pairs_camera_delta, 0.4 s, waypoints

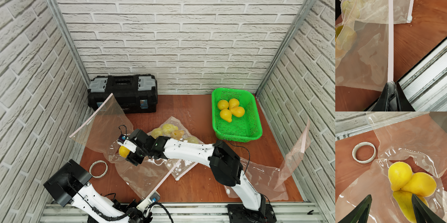R -178 204 841, -63 28 72, 35 -73 59, 69. L -97 395 744, 21 -7 97, 72 68 -11, 12. Camera 883, 0 -63 -78

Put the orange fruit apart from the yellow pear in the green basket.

R: grip=-1 | L: position x=+4 y=+4 z=+1 rotation rx=-1.1 ry=+0.7 rz=-0.7 grip=-4
